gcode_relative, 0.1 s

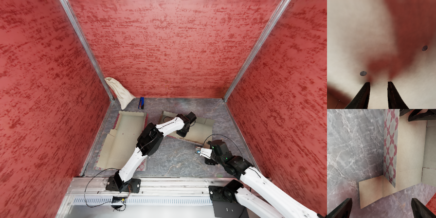R 219 -206 83, 56 13 -82, 82 -16 54, 83. L 367 -67 18, 19 -16 -97, 85 -47 24, 25. Camera -43 67 800, 63 4 -77, 8 -100 1

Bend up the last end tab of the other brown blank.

T1 G91 G1 X0.2 Y-0.9 Z-5.9 A-0.2 B0.2 C0.0 S83.7
T2 G91 G1 X0.0 Y0.0 Z0.0 A0.0 B0.0 C0.0 S24.5
